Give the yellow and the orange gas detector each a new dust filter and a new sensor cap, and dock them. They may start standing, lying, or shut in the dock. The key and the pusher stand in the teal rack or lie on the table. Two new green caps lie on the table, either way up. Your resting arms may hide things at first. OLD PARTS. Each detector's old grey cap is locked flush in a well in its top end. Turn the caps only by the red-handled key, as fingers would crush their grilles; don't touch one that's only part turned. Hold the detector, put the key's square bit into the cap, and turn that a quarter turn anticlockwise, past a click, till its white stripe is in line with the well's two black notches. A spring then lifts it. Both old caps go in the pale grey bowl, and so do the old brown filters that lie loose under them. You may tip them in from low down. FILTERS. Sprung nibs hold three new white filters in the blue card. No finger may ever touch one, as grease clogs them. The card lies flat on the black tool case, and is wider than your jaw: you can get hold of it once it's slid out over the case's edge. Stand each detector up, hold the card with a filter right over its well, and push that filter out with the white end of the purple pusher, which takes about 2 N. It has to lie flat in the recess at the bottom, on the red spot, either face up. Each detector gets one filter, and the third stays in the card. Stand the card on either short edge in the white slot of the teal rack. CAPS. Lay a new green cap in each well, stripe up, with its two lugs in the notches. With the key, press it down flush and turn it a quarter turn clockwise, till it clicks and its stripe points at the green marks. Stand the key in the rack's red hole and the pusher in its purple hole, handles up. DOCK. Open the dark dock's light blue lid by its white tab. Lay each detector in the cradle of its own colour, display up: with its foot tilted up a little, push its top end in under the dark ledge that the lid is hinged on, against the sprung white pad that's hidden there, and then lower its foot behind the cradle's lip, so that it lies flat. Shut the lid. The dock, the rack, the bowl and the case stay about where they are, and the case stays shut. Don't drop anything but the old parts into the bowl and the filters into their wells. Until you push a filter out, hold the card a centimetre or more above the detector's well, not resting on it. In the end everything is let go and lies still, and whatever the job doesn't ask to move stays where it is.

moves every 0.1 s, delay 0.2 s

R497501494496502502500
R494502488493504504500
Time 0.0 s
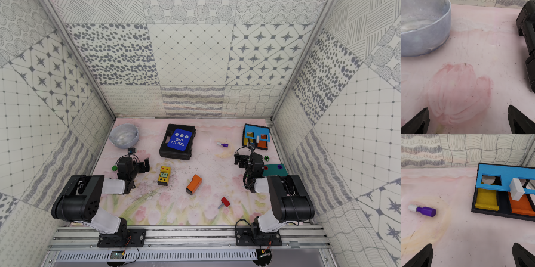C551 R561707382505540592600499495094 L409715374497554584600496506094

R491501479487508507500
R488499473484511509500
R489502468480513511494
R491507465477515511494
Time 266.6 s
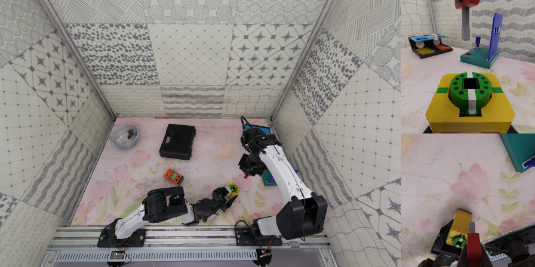C551 R551685338500600500588500452011 L539712328582507557557500418052

R491498490500471500490
R491498490500471500490
R490499490500471500490
R490499491500471500490
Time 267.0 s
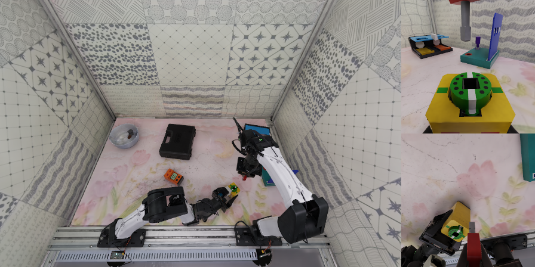C551 R547685335500600500598500478011 L539712328582507557557500418052

R491499491500471500490
R491499491501472500490
R491498491501472500490
R491498491501471500490
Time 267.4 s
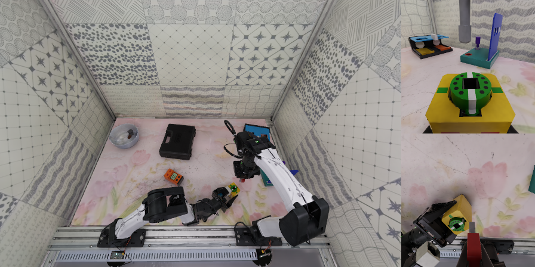C551 R544684333500600500600500506011 L539712328582507557557500418052

R494499494500479500490
R495499494500481499490
R495499495501482500490
R495499495501482500490
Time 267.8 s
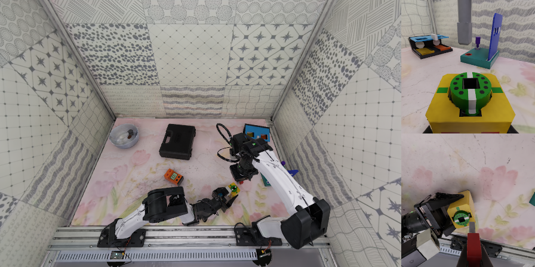C551 R541684330500600500595500530011 L539712328582507557557500418052

R495501496501483500490
R495503495501483500490
R495505495501484500490
R498503497501488500490
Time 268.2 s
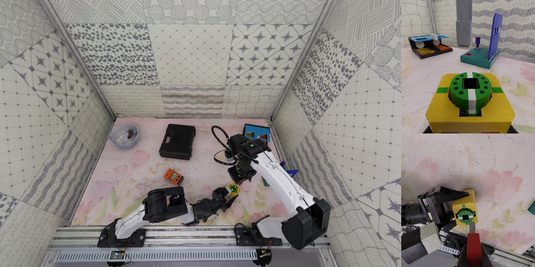C551 R539684329500600500589500546011 L539712328582507557557500418052

R499501500502493500490
R500500502502496500490
R500500502502497500490
R500500502
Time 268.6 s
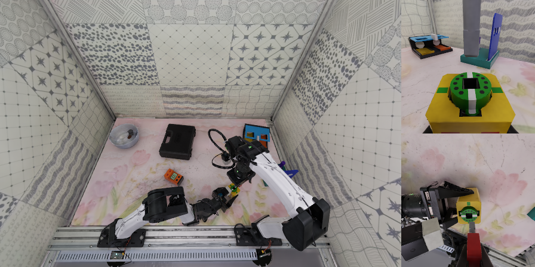C551 R538685327500600499584500555011 L539712328582507557557500418052

R500500502
R499500502
hold
hold
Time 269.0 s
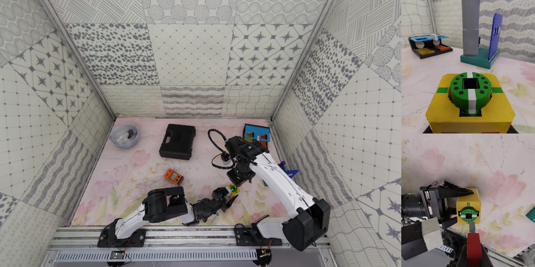C551 R538684328500600500583500556011 L539712328582507557557500418052

hold
hold
hold
R500503499
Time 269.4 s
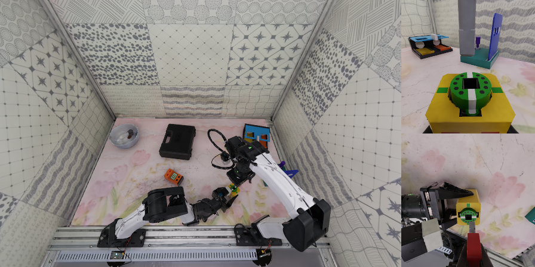C551 R538685328500600501582499557011 L539712328582507557557500418052

R499506498500498500490
R499507497
R498507498501497501490
R498507499501497501490
R498507499501497501490
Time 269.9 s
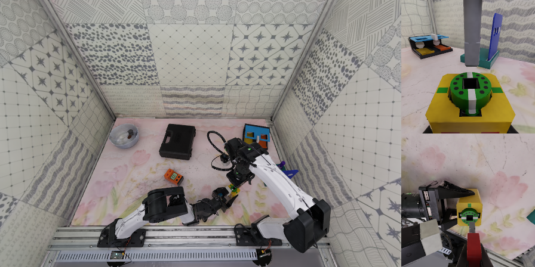C551 R538686327501600500581499558011 L539712328582507557557500418052

R498505500
R498502501
R498500501
hold
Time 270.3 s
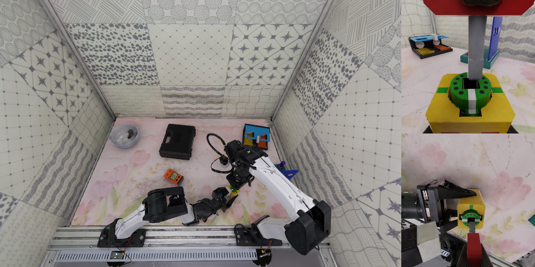C551 R538689326500600501580499560011 L539712328582507557557500418052

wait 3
R499501500
R498502500
R499505500
R499508499
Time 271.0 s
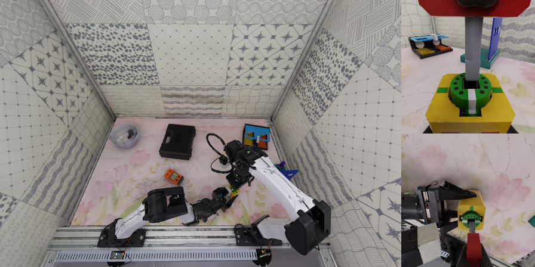C551 R537689327500600501580499560011 L539712328582507557557500418052

R500507499
R499507500
R500508500
R500507500
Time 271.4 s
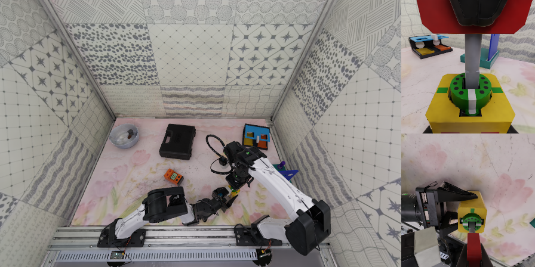C551 R537691326500600501579499561011 L539712328582507557557500418052

R500507501
R500508500
R500508500
R500506500
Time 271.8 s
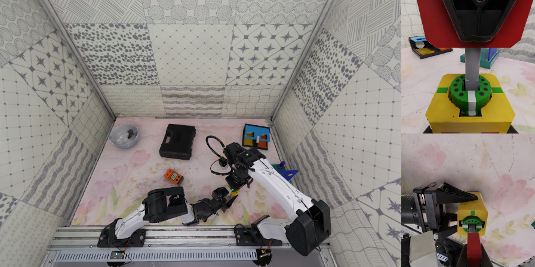C551 R537692326500600501579499561011 L539712328582507557557500418052

R500504501
R500503500
R500503499
R501503499
R501502499
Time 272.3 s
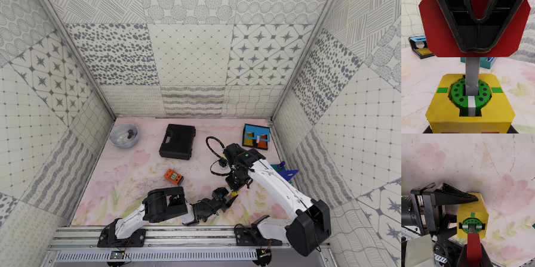C551 R537693326500600502579499561011 L539712328582507557557500418052

R500502500
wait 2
R501501500499508500490
R501501500499517500490
R500501500499531500490
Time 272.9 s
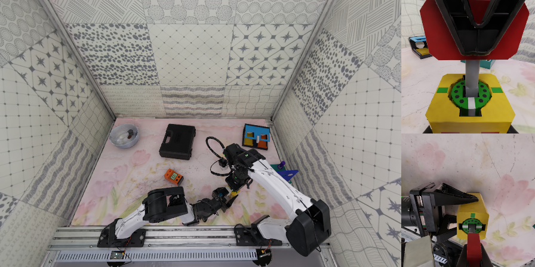C551 R537694326500600502580499560011 L539712328582507557557500418052

R500501500499542500490
R500501500499550500490
R500501500499555500490
R500501500499557500490
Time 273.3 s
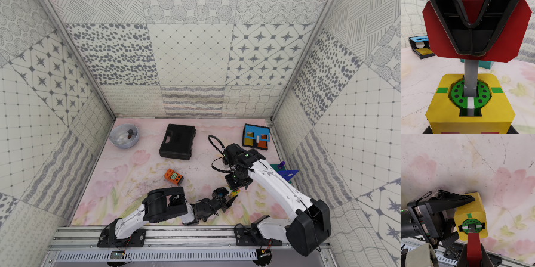C551 R537694327500600502593499537011 L539712328582507557557500418052

R500501500499558500490
R500501500499558501490
R499501500499558501490
R499501499499558501490
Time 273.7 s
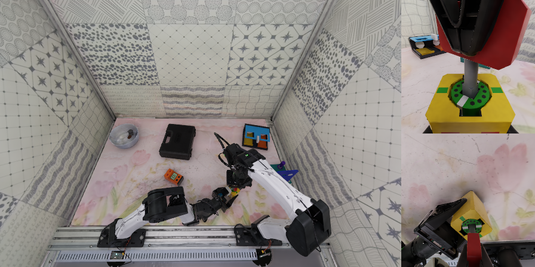C551 R537694327500600502599500486011 L539712328582507557557500418052

R499501499499558501490
R499501499499559501490
R500501499499559501490
R499501499498544501490
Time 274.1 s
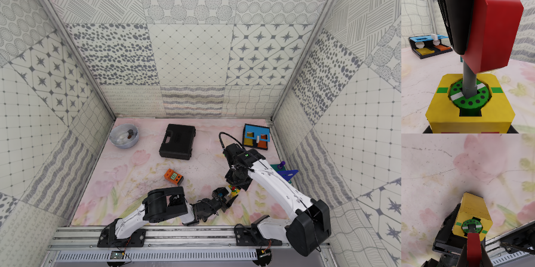C551 R537694327500600502578501438011 L539712328582507557557500418052

R500501499498528501490
R499501499499515500490
R499501499499508500490
R499501499499505500490
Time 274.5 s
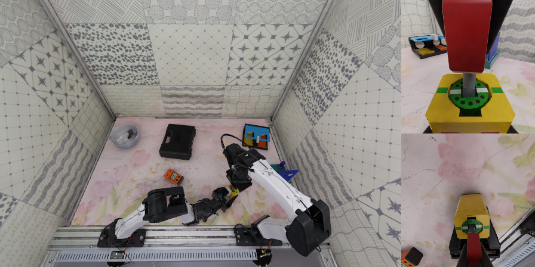C551 R537694327500600502549502413011 L539712328582507557557500418052

R500501499499503500490
R500501499499497500490
R500501499499491500490
R500501499499486500490
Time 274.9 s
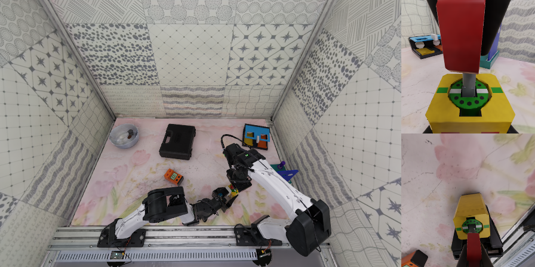C551 R537694327500600502544502410011 L539712328582507557557500418052

R499501499499483500490
R499501499499486500490
R500501499499490500490
R500496499499493500490
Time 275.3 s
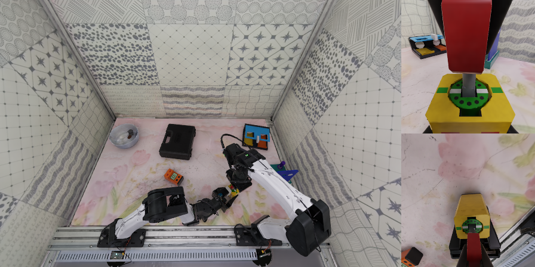C551 R537694327500600502551502414011 L539712328582507557557500418052

R500492499499495500490
R500485499499496500490
R500479499499496500490
R500482499500496500490
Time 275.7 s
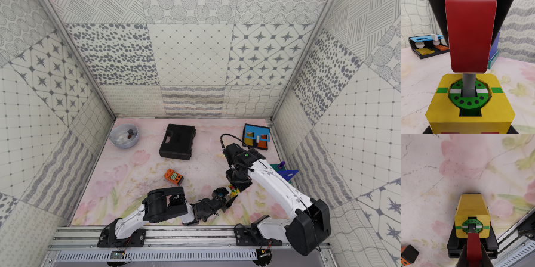C551 R537693327500600501555501416011 L539712328582507557557500418052

R501486498500497500490
R502492497500497499490
R502492498500497500490
R501492500501497500490
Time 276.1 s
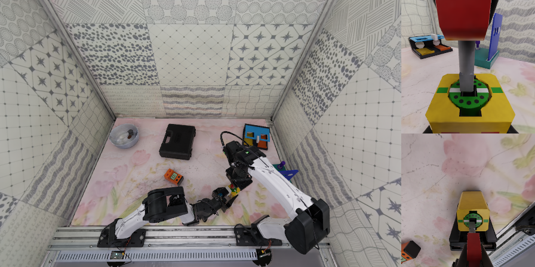C551 R536690327500600500555500417011 L539712328582507557557500418052

R501492500501497500490
R501494501
R501496500
R501498500
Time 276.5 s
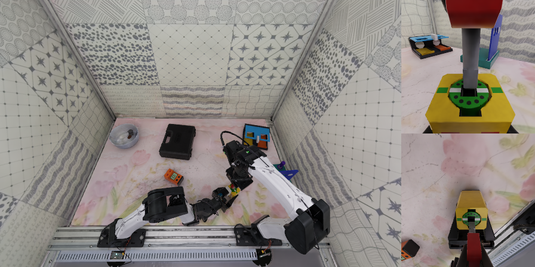C551 R536689326500600500556500417011 L539712328582507557557500418052

R501498500
R500498501
hold
hold
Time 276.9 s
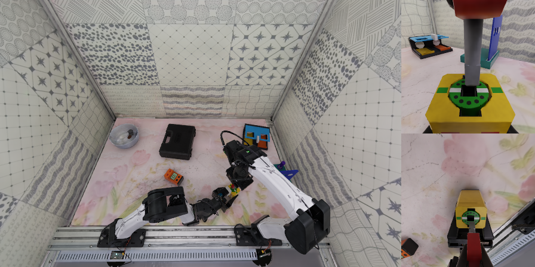C551 R536689326500600500558500418011 L539712328582507557557500418052

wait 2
R507493505501497500490
R514487510501493500490
R524488516501487500490
R530495519499482499490
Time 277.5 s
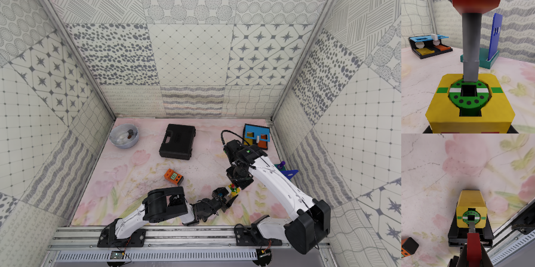C551 R537688327499600500559501419011 L539712328582507557557500418052

R533504519498477498490 L500492500
R533509521497474498490 L500483500
R532511523498472499490 L497476502495496501490
R532511527499471500490 L493469504489493502490
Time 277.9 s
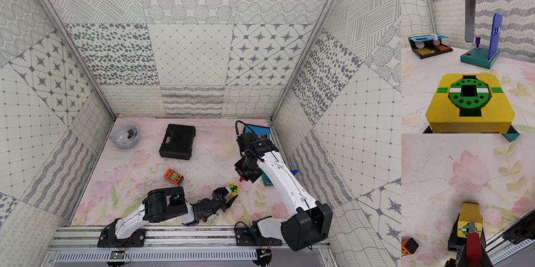C551 R547685333499600502567502426011 L539712328582507557557500418052

R531511529500471500490 L491469506484488501490
R531511530501471500490 L489469509482484498490
R531511530501472500490 L489469510481482496490
R532511530501472501490 L490468509480481494490
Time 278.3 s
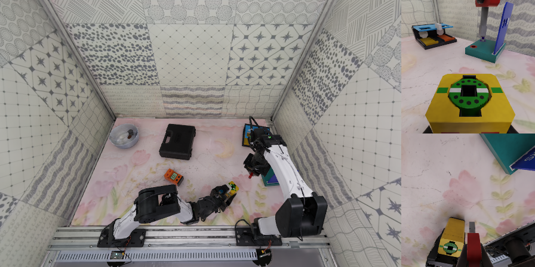C551 R558687340500600499582499443011 L536711329577521560562497422052

R533511531501472501490 L491468510479480494490
R533511531501472500490 L491469510479480494490
R533512530501472500490 L491470510480479494490
R533512530501473501490 L490470510480479494490
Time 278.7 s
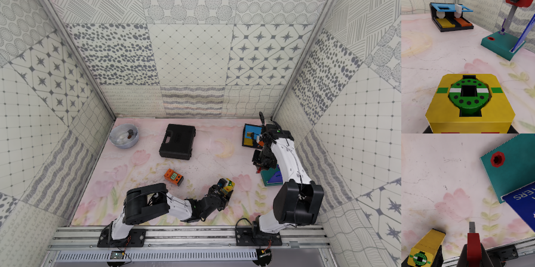C551 R569689348500600499593499463011 L531711332565537567575486435052

R534513529501473501490 L490472510480479494490
R534513529501474501490 L489473510480479495490
R529521526501475501490 L488474510481479495490
R526528524501477501490 L486475511481479495490
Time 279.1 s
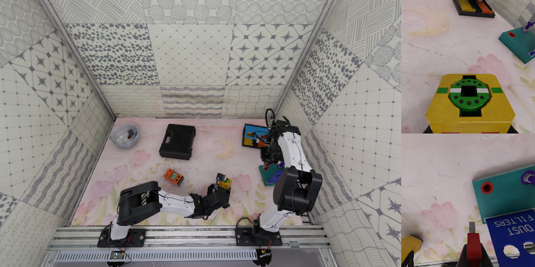C551 R580692356501600500599499485011 L528711333551553567586476454052

R517537518500483501490 L486475510481479495490
R511541514500488501490 L488476509480480495490
R505532509501493501490 L490476508480480495490
R502523505500496501490 L493478507480481495490
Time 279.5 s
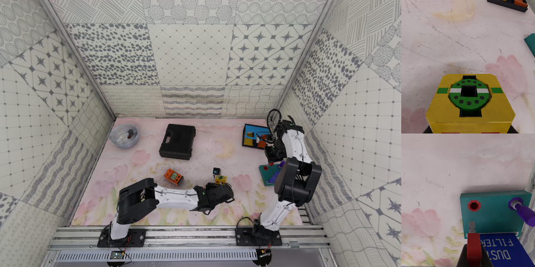C551 R588698362501600500600499504011 L523711336535568564593472478052

R502515505 L493483506480481496490
R501512503 L492489505480482497490
R501512501 L491492505479482498490
R500512500 L491491505479482498490
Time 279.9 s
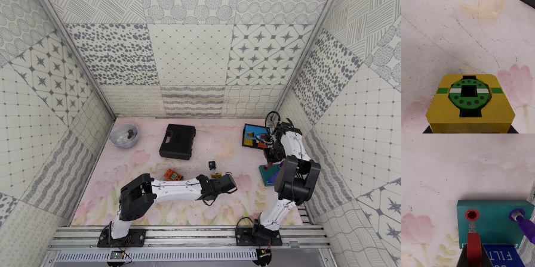C551 R589702363501600501600499509011 L519709339524581554596471502052

R500511500 L493490504480482498490
R499508499 L493490503480482498490
R500504500 L493492502480482498490
L492493502480482498490
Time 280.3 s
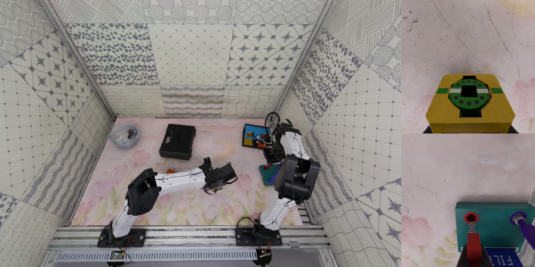C551 R589704363501600500600499509011 L515711342512592538594477525052

L492494502480482499490
L492495502479483499490
L493496501479483499490
L491497500479483499490
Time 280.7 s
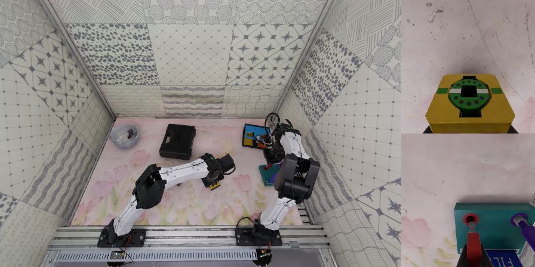C551 R589705363501600500600499509011 L511714344504598519588487546052

L493504499482485499490
L495511497485488499490
L500506495491493498490
L505497496496496497490
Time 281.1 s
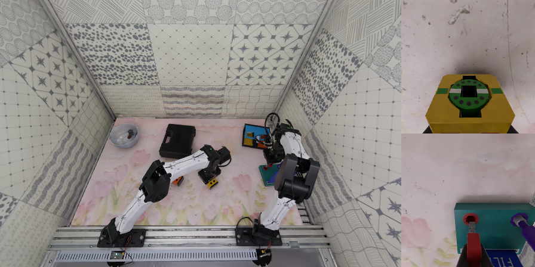C551 R589705363501600500600499509011 L507719346501600500579499562052

L505499498
L505503499
L505503498
L505503498
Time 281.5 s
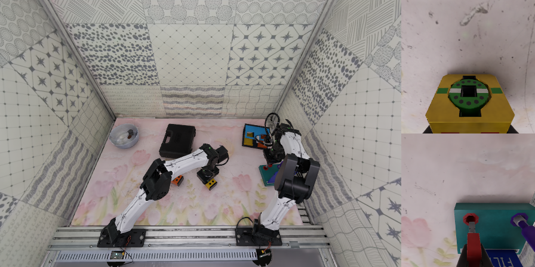C551 R589705363501600500600499509011 L506721346502600494576503565052

L505503499
L504503498
L504502498501499499540
L504502498501499499540
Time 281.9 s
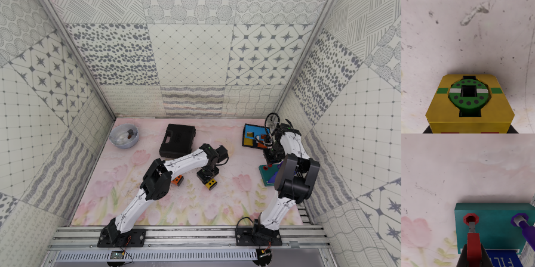C551 R589705363501600500600499509011 L506721346502600494575503566052

L505500499501500499528
L506496500
L504495501
L503494502
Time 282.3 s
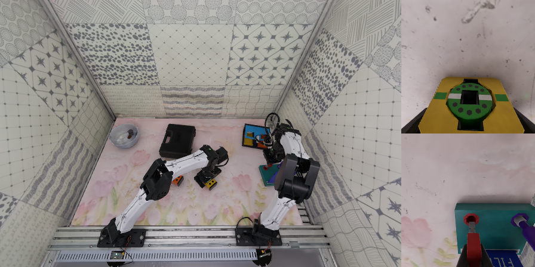C551 R589705363501600500600499509011 L506723345502600494575503566091

L502494502
L502495502
L501496502
L500497501
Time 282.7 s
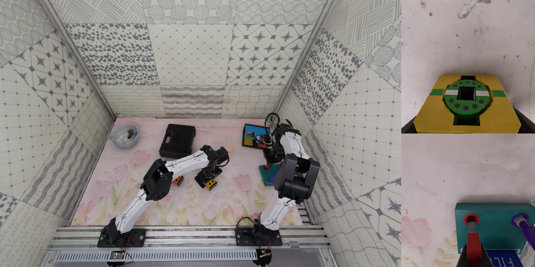C551 R589705363500600500600500509011 L507722345503600494575502566092

L497495499499500501500
L493493496498500503500
L492489496498500503500
L492487497498500503500
